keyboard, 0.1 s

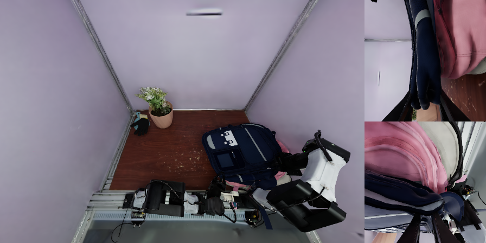R 491 605 185, -10 99 9, -6 8 -99, 17. L 214 670 163, 53 8 85, -5 100 -6, 37. Camera 790, -1 77 64, 100 1 0

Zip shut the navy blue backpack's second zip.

R> x5 L> x37
